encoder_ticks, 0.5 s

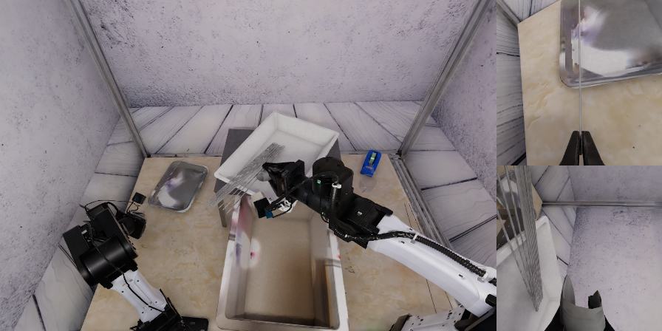R joints 51 81 75 -4 -1 -90, 298 53 377, 63 76 -16, 10 13 99, 21. L joints 45 101 42 9 34 53, 339 512 45, 78 -2 -63, -24 -93 -26, 2. Camera -150 43 883, 67 9 -74, 9 -100 -4
2624,2973,2901,2007,2035,1023,21,2561,3192,2525,2154,2434,2651,2

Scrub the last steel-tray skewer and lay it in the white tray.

2624,2973,2901,2007,2035,1023,18,2518,2960,2524,1964,2374,2542,0
